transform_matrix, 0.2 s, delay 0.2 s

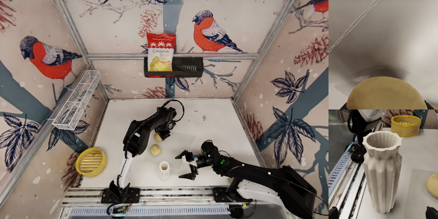R 112 -11 141, -11 94 -32, 99 12 -1, 90. L 352 95 46, -4 18 -98, -81 -58 -7, 68. Camera -111 71 887, 64 -1 -77, -1 -100 0
right matrix: -0.025 0.993 -0.115 0.112 0.317 0.117 0.941 -0.011 0.948 -0.013 -0.317 0.141; gripper: 0.090
left matrix: 0.586 -0.809 -0.038 0.352 -0.793 -0.583 0.176 0.095 -0.165 -0.073 -0.984 0.046; gripper: 0.068

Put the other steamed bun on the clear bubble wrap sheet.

right matrix: -0.025 0.993 -0.117 0.112 0.315 0.119 0.942 -0.011 0.949 -0.013 -0.316 0.141
left matrix: 0.593 -0.803 -0.055 0.350 -0.782 -0.591 0.199 0.095 -0.192 -0.075 -0.978 0.026; gripper: 0.067
